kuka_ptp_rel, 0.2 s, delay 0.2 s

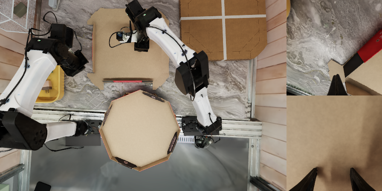R joints 34 145 129 -67 -8 -53, 415 2 16, 1 18 -98, 100 -4 0, 59. L joints -6 97 69 -64 0 -42, 290 272 73, -2 0 -100, 58 -81 -2, 0. Camera 139 -13 739, 2 0 -100, -3 -100 0

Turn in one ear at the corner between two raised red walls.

R: PTP_REL {A1 -0.11, A2 0.11, A3 -0.01, A4 0.09, A5 0.02, A6 -0.10}
R: GRIP(60.4)
L: PTP_REL {A1 -0.01, A2 0.61, A3 -1.02, A4 1.44, A5 0.01, A6 -1.65}
